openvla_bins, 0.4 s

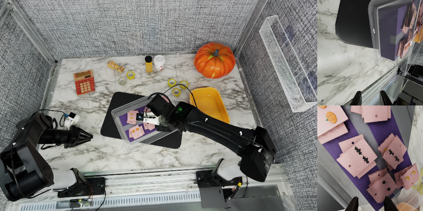R 8 62 819, -22 9 97, 8 -99 11, 29. L -311 145 816, 75 16 65, 62 -50 -60, 24. Camera 889, 0 -48 -88

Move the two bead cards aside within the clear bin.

134 113 136 109 149 180 103 128 128 128 128 128 128 68
